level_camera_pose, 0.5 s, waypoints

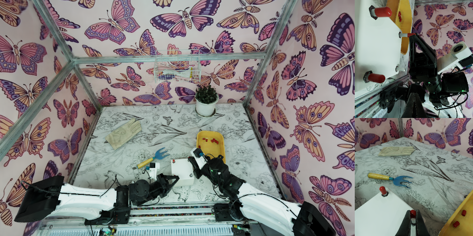R 54 729 351, -66 33 67, 72 0 70, 8. L -16 705 246, 84 22 49, 19 -97 11, 0. Camera 874, -1 76 65, 100 2 0
R513682338434533567572500570008 L496676312584522549519403511000

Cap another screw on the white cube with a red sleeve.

R514685338435536567572500570006 L496676312584522549519402511000
